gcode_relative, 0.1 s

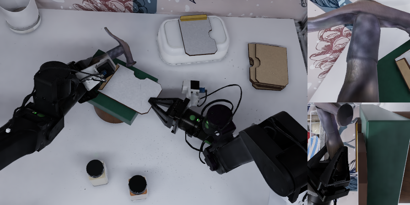R 349 -21 125, 48 87 -1, -1 -1 -100, 5. L 429 142 169, 87 -32 -37, -49 -55 -67, 31. Camera -12 4 833, 45 -3 -89, 1 -100 4

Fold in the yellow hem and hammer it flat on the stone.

T1 G91 G1 X0.0 Y0.0 Z0.0 A0.0 B0.0 C0.0 S0.0
T2 G91 G1 X0.2 Y4.4 Z2.1 A1.3 B-3.6 C-1.7 S0.5
